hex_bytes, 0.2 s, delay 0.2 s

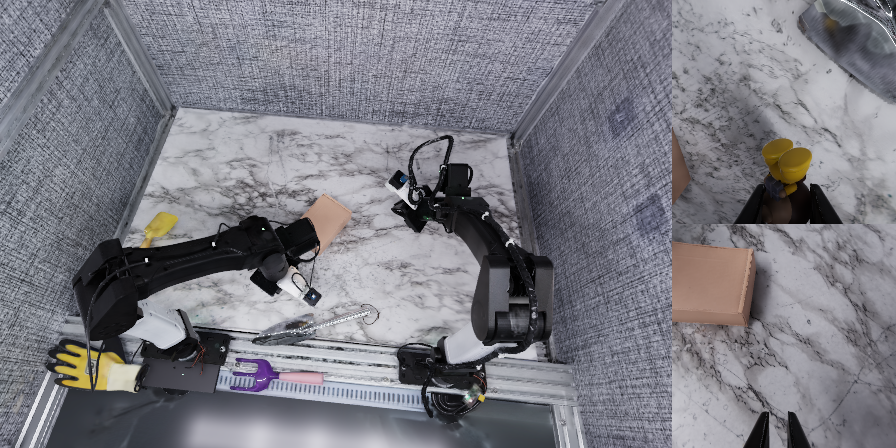R 171 804 465, -56 71 43, 57 -6 82, 12. L -118 828 277, 1 100 4, -59 4 -81, 27. Camera 915, 1 89 46, 100 -2 0

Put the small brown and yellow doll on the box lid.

800800800800800800DB77FD7FC802800800800BA1
